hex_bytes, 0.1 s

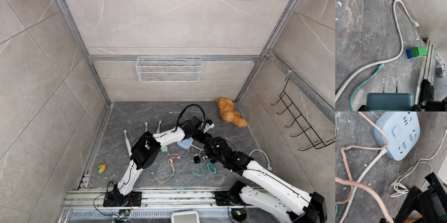R 228 746 353, -24 74 63, -30 -67 68, 4. L 274 752 400, 85 51 -15, 31 -70 -64, 40. Camera 886, 0 76 65, 100 -1 0

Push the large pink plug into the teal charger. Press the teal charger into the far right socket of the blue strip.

7C97F67FE8077B9803FFF7D57F87FF7FC7D77DBFFF
